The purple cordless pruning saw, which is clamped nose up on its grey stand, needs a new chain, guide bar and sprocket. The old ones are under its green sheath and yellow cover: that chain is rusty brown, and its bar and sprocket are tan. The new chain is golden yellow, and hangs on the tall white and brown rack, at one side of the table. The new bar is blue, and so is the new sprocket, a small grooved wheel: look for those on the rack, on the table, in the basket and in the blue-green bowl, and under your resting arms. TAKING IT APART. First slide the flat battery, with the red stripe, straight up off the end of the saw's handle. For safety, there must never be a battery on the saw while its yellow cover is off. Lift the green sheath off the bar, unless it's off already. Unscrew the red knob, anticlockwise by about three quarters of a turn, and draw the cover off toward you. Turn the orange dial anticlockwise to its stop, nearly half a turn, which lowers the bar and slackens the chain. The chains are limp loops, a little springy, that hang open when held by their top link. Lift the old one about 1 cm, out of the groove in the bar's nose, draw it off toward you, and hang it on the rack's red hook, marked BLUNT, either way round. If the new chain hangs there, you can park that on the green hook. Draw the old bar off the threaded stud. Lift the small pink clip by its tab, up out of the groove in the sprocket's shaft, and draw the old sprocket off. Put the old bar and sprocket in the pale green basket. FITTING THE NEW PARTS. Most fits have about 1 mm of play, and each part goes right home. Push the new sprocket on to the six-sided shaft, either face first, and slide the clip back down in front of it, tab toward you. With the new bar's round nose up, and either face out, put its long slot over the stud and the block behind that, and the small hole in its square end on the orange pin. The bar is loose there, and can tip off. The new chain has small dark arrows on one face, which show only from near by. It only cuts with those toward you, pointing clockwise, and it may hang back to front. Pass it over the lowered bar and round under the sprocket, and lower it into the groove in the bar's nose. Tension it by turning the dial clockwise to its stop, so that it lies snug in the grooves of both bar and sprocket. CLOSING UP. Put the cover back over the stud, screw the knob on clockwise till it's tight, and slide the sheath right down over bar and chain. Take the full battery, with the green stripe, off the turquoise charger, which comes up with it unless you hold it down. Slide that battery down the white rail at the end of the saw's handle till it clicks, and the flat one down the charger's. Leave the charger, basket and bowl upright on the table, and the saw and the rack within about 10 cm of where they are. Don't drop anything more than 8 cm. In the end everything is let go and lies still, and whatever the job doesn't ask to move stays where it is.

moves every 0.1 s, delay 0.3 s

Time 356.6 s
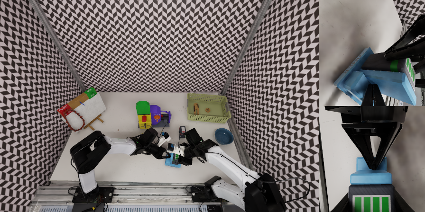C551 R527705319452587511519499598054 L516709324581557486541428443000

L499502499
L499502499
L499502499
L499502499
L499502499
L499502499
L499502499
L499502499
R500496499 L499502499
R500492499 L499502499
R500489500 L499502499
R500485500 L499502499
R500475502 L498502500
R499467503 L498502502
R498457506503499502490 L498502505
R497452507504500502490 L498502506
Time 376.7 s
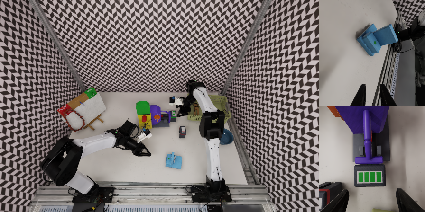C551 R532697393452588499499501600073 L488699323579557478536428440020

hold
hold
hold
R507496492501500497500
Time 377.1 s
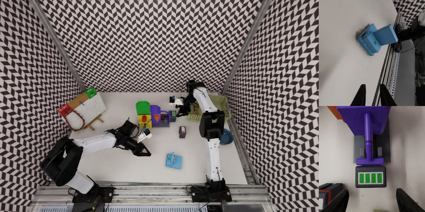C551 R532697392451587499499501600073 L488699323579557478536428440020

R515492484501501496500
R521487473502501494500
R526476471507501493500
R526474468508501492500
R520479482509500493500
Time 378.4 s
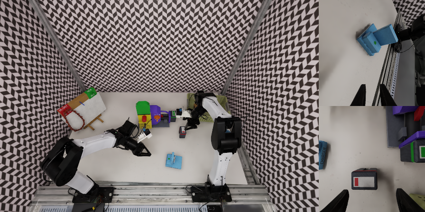C551 R543696367456590495501506600073 L488699323579557478536428440020

R509503498505499495500
R509500500506499496500
R509499500506499496500
R509499500506500496500
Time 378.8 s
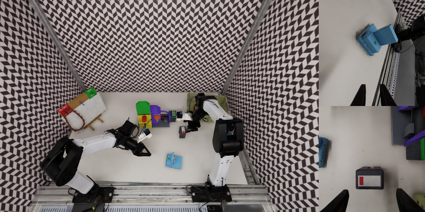C551 R544699364457590495500505600073 L488699323579557478536428440020

R508499499506500496500
R507497500506500496500
R507495503506500496500
R507493505506500496500
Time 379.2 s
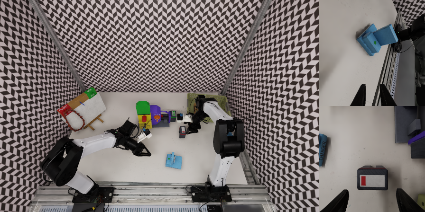C551 R544701363457590496499504600073 L488699323579557478536428440020

R506493504505500496500
R506493503504500496500
R506493503504500496500
R505494503504500497500
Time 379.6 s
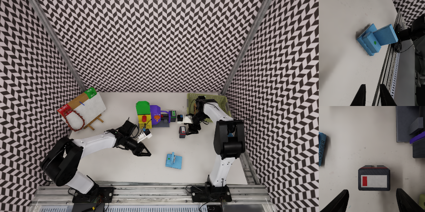C551 R545702362458591497499503600073 L488699323579557478536428440020

R504496502503500498500
R502499502
hold
hold
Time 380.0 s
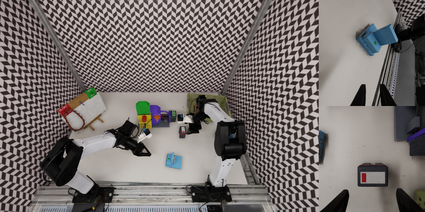C551 R546700363460592500499500600073 L488699323579557478536428440020

hold
hold
hold
hold
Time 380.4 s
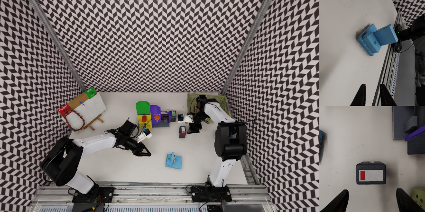C551 R546700363461592501499499600073 L488699323579557478536428440020

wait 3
R495509499499501499500
R491515498498501497500
R491515498498501497500
R490514501499501497500
R491514502
R493513501
R494513501
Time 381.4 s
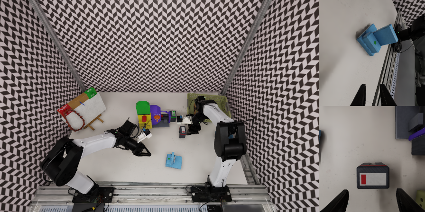C551 R545702362462593501499499600073 L488699323579557478536428440020

R494514501
R494515500
R493516499
R494513500
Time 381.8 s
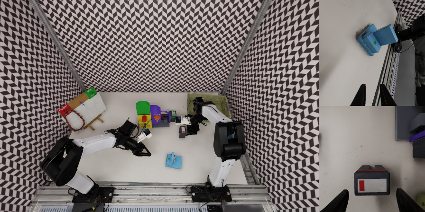C551 R544704363463593502500498600073 L488699323579557478536428440020

R494513500
R494513500
R495513499
R495511499
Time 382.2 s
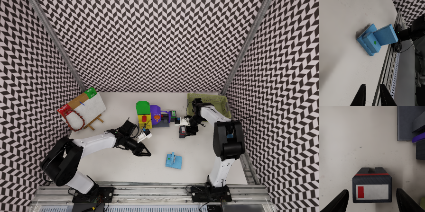C551 R543707363463593502500498600073 L488699323579557478536428440020

R496508500
R496507499
R496507499
R496507499
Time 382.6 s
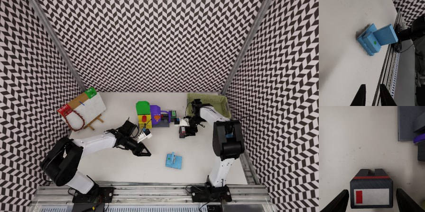C551 R542708363463593502500498600073 L488699323579557478536428440020

R497506499
R499503500
hold
hold
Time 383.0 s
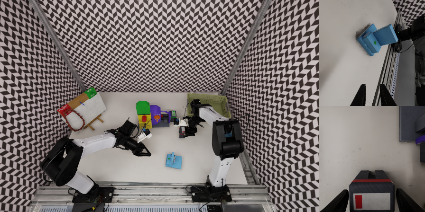C551 R542710363463593501500499600073 L488699323579557478536428440020

R500499501500500500470
R500499501500500500470
R500499501500500500483
R500499501500500500490
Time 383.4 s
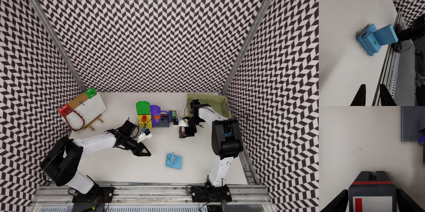C551 R541710363464593500500500600067 L488699323579557478536428440020

R500499501500500500490
R500499501500500500490
hold
hold
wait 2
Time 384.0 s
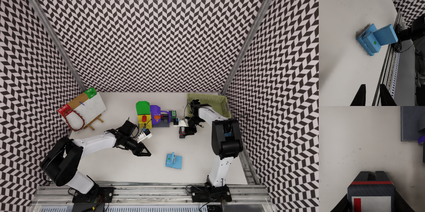C551 R541710363464593500500500600054 L488699323579557478536428440020

R500489498
R500478495501501500490
R499473481501503500490
R498469469502505500490
R498470464502505501490
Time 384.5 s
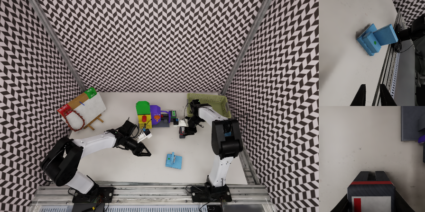C551 R542710362464593499500501600054 L488699323579557478536428440020

R498473459501505501490
R499479458500505500490
R499483459499505500490
R498481458500504500490
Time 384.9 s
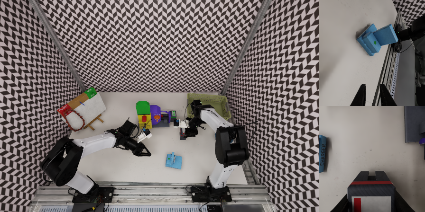C551 R541703355465594502504500600054 L488699323579557478536428440020

R498479458501504501490
R498482460500504501490
R497482458500504501490
R496483457499504501490
